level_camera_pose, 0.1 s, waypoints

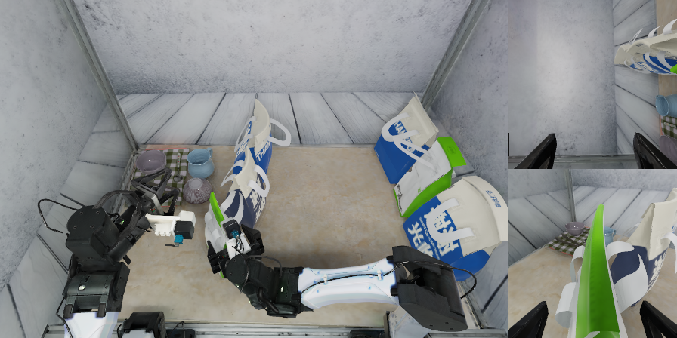R -74 662 350, -46 26 85, 88 -1 48, 91. L -189 486 383, 48 0 88, -1 100 0, 70. Camera 870, -1 75 66, 100 1 0
R481666337454526585588499548091 L453622346548500588499600500070

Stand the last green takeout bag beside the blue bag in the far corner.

R482666337453525584587499549054 L453621346548500588499600500070
